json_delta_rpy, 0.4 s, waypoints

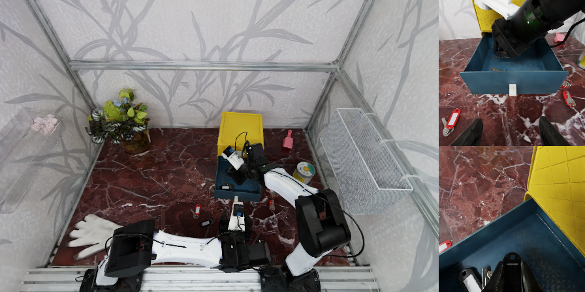R 381 -108 124, 44 56 -70, 77 -63 -2, 20. L 189 -119 147, 93 -7 -35, -8 -100 -1, 64. Camera -108 -49 898, 63 -1 -78, 0 -100 1

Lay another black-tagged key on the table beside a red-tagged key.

{"right": {"position": {"x": -36.6, "y": -39.1, "z": 72.6}, "rotation": {"roll": 0.1, "pitch": -1.3, "yaw": 2.7}, "grip": 0.18}, "left": {"position": {"x": 0.1, "y": 0.1, "z": 0.2}, "rotation": {"roll": 0.0, "pitch": -0.1, "yaw": 0.1}}}
